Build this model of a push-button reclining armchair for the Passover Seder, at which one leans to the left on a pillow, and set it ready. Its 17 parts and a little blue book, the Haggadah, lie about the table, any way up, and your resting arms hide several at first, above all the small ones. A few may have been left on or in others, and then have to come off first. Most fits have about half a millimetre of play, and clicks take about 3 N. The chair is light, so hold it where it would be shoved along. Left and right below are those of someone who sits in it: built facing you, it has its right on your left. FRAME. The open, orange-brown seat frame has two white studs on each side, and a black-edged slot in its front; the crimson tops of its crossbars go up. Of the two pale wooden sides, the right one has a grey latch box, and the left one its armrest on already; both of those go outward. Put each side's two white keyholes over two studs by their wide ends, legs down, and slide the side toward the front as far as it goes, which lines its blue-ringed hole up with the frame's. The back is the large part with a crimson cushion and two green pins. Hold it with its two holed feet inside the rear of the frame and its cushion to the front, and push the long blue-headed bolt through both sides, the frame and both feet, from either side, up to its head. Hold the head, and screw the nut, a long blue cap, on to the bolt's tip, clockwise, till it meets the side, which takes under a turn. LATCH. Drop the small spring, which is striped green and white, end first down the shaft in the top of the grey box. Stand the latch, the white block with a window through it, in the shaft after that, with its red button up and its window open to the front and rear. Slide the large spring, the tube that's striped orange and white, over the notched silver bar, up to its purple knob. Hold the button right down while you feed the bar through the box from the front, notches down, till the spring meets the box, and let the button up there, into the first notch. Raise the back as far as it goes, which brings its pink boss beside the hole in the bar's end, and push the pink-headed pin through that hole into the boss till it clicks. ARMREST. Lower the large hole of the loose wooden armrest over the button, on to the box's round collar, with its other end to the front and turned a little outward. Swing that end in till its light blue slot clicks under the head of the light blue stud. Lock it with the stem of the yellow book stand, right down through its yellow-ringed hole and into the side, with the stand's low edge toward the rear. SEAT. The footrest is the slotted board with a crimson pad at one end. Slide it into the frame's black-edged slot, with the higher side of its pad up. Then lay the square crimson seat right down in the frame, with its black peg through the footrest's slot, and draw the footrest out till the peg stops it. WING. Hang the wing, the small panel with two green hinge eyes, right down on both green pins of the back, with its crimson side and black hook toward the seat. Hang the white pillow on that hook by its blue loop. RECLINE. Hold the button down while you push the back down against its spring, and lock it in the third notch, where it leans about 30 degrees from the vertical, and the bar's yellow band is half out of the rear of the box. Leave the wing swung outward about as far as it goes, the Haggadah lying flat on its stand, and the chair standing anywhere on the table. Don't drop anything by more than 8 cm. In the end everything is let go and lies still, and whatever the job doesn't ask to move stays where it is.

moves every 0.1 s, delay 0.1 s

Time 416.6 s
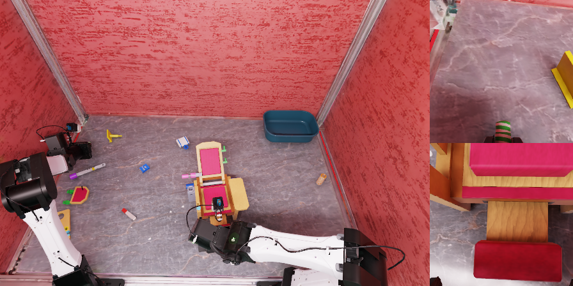C551 R509697319490585552598501518087 L370709413505556583599487503010

R519464502503499497500 L534478484496501483500
R520464505504498496500 L537483481494500482490
R519460508504497496500 L539486479492500481490
R519458509505496497500 L544485477491500480504
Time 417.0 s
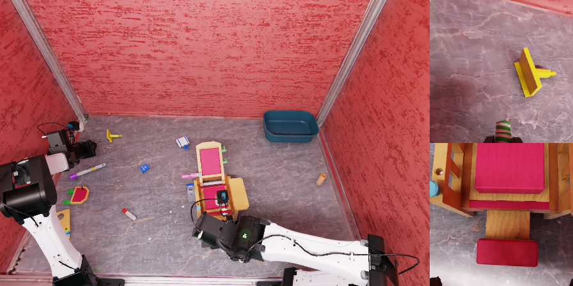C551 R511685319488583555598501519087 L379704409513559580596474504010

R520460508506496496500 L546483476490500479500
R518469505505496495500 L541485477491499481500
R517473505504496495500 L541486476490499481490
R516476505503497495500 L543487474488498481504
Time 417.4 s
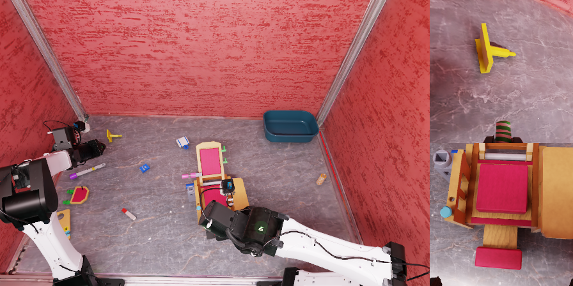C551 R514673322486579559598500522087 L391701405523563574591459507010

R514479504503497496500 L539489475488498482500
R512480503503497497500 L541487473487498482500
R511483503503498498500 L542486472486497482500
R511486503502499498500 L538486474487497484490
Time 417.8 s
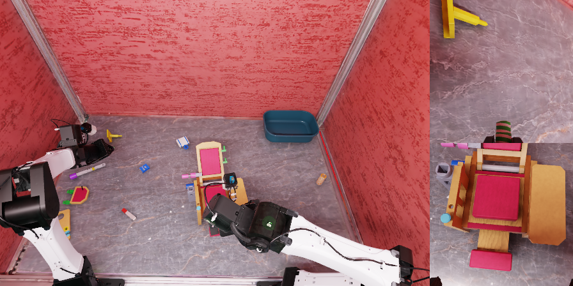C551 R516667323487578561597497524087 L402699399531568566584447515010

R509490502 L540484474487497484490
R508494500 L541483473486496484504
R507496500 L537482476487496485500
R506496500 L538479476486495485500
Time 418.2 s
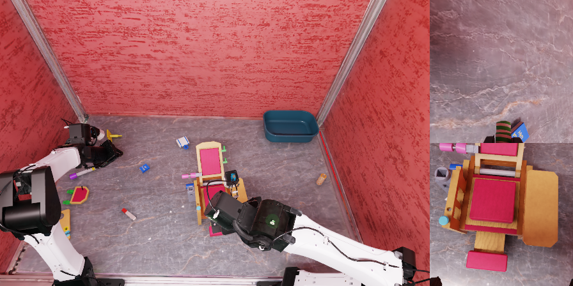C551 R517665324488578562597496525087 L413698392539573556576440526010

R506496500 L539477476486494486500
R506496500 L536478477487495487500
R505496500 L538478475485495487500
R503497500 L538478474483494488500
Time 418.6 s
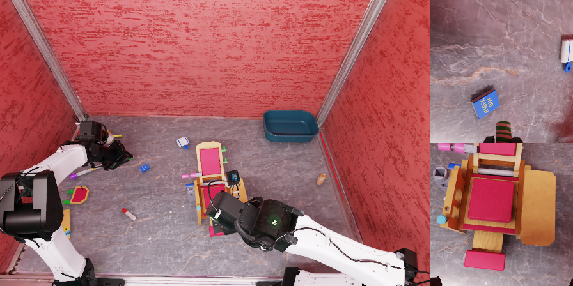C551 R518664324488578562597496525087 L425695387545576547569437537010

L535480475484494489500
L537479473483493489500
L537480471482492490500
L534480473483493491500
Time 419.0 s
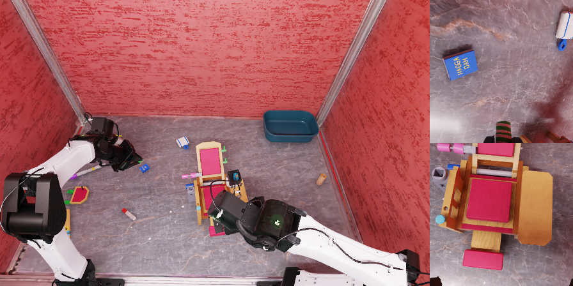C551 R518664324488577562597495525087 L436692381549579536562439550010

L536479472482493492500
L536479471481492492500
L533481472482492493500
L534483470480491494500
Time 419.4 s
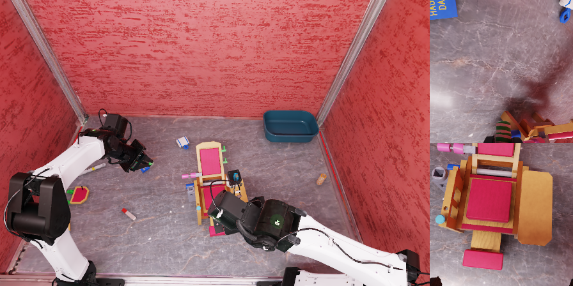C551 R518664324488577562597495525087 L447687376552582526556445561010

L534485469478491495500
L531486471478491496500
L532490469477491497490
L532495467474490498490
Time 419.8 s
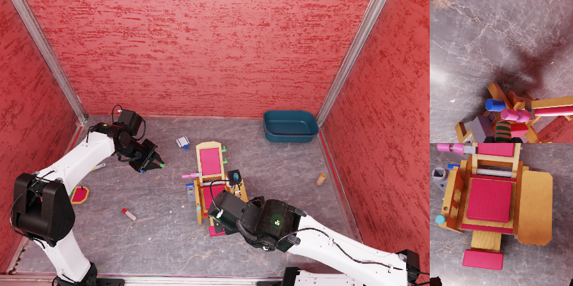C551 R518664324488577562597495525087 L458682371554583518552451570010

L529496467475491499504
L531494467475491500500
L531493466474490502500
L528494468476490502490
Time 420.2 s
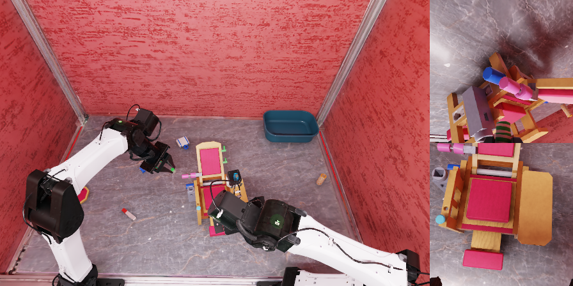C551 R518664324488577562597495525087 L468679364553585506547464581010

L525495468476490503490
L520496470478491504504
L517496473479491504500
L511497477483493503500
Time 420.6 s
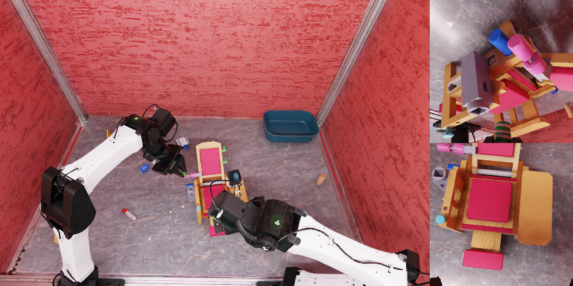C551 R518663324488577562597495525087 L480676358551586495542480588010

L506503478485494503500
L504507481487495503500
L504509483488496503500
L504508484489497502500
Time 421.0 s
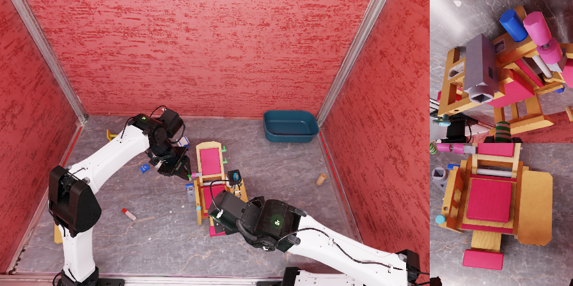C551 R518663324488577562597495525087 L483676355549587491539487591010

L501508486490497502500
L499508487492497501500
L498510488493498501490
L498512488493499501504
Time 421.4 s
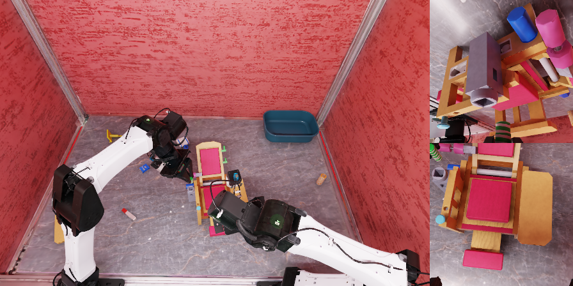C551 R518663324488577562597495525087 L485678354548587488538492592010

L498509488494499501500
L498506488494499501500
L497505487494499501490
L497504487493499501490
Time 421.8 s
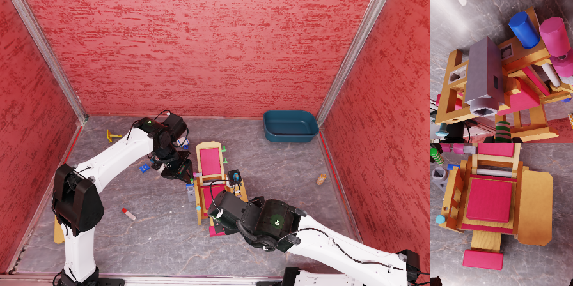C551 R518663324488577562597495525087 L485680354548587488537492592010

L497504487493499501504
L497503487493499501500
L497503489494499501500
L497501491496499501490
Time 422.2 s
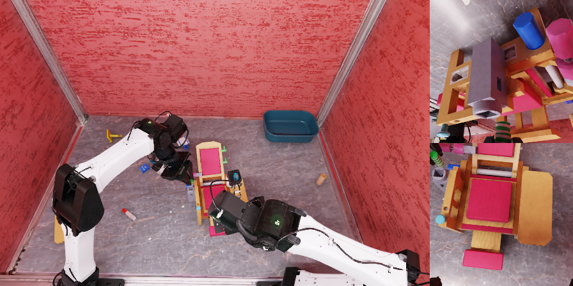C551 R518663324488577562597495525087 L485681353548587486537494593010

L498500494
L499498496499500500504
L500496498
L500496500
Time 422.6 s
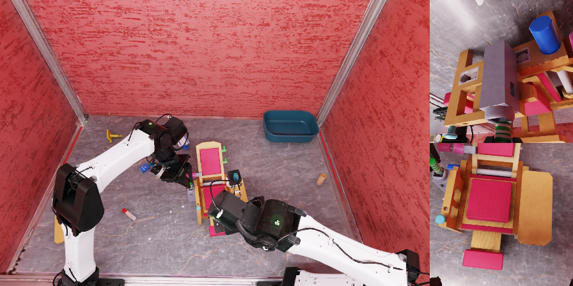C551 R518664324488577562597495525087 L484682351547587483536498593010

L500496500501500500490
L500496501
L500496501501500500504
L500496502
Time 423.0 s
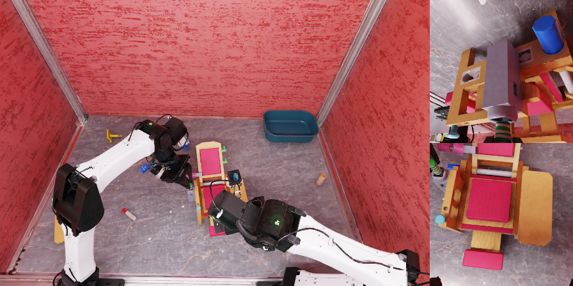C551 R518664324488577562597495525087 L484682351547587483536499593010

L500496502
L500496503
L500497502
L500498502502500499490
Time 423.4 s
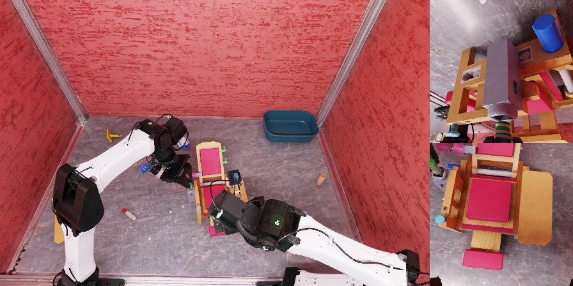C551 R518664324488577562597495525087 L484682351547587483536499593010

hold
L500499501501500500504
hold
L500502501
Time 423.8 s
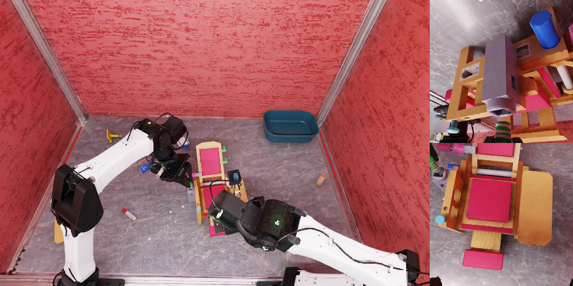C551 R518664324488577562597495525087 L484681351548586484536498593010

L500502501500500500490
L500504501
L500505501500500500504
L499506500
